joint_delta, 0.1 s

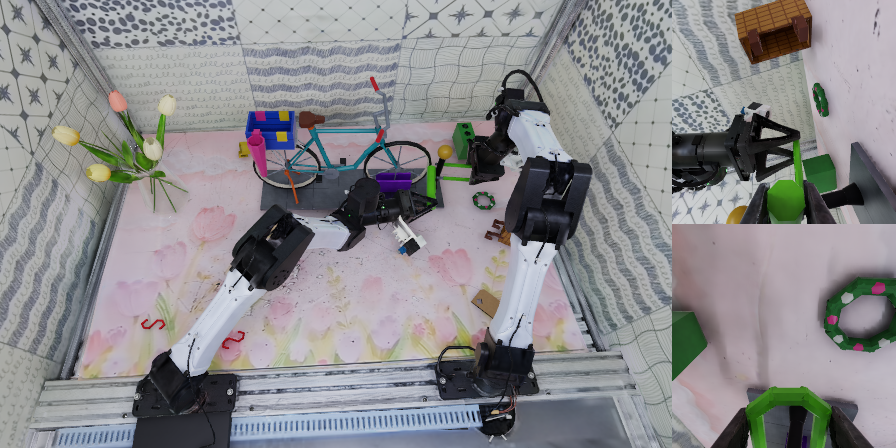R joints -13 132 116 -63 -10 82, 490 -378 73, 20 13 -97, -98 7 -19, 48. L joints -47 153 102 46 34 108, 393 -248 76, 16 -98 -7, 23 11 -97, 20. Camera -117 2 858, 51 -2 -86, -5 -100 -1

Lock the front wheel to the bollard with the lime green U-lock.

R518477476510496520456 L525511541466494502480
